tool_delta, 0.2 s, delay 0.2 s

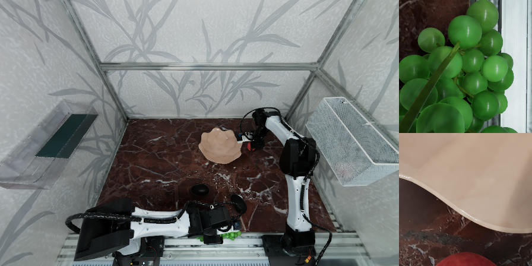R 308 754 520, -10 99 0, 4 0 100, 52. L 82 766 103, 44 90 1, 2 0 -100, 57. Camera 798, 0 77 64, 100 0 0

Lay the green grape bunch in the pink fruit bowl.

R501496502502501500486 L506498490501500498460
